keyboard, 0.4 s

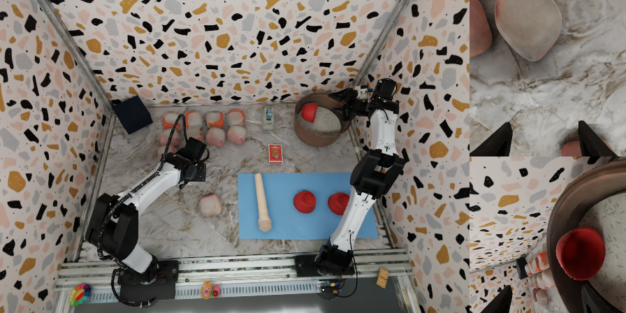R 398 777 681, -59 50 63, 40 86 -30, 66. L -152 883 417, -1 93 36, 100 1 0, 61. Camera 978, 1 87 49, 100 -1 0

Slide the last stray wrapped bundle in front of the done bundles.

R> s1 x12 L> d21 r9 s54 i1 e1 x1
